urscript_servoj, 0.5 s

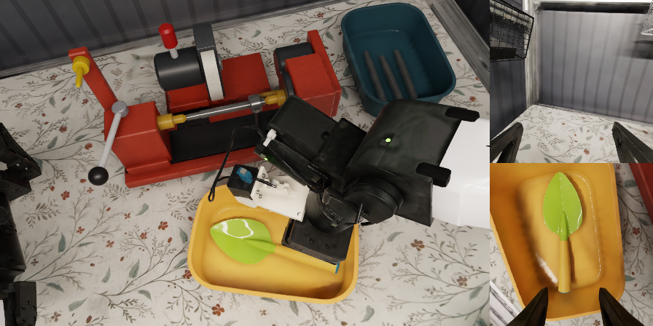R joints 43 84 65 -56 -1 -14, 218 -91 126, 16 19 -97, 85 -53 4, 54. L joints -1 100 24 86 -14 -3, 421 334 197, 96 21 17, 20 -98 9, 93. Camera 61 -12 625, 48 -4 -88, -22 -97 -8
servoj([0.7461, 1.4710, 1.1400, -0.9846, -0.0124, -0.2475]) # right
rq_move(108) # right
servoj([-0.0168, 1.7459, 0.4207, 1.5002, -0.2367, -0.0515]) # left
rq_move(0) # left

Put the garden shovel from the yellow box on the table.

servoj([0.7699, 1.5035, 1.1832, -1.0443, -0.0379, -0.2678]) # right
rq_move(109) # right
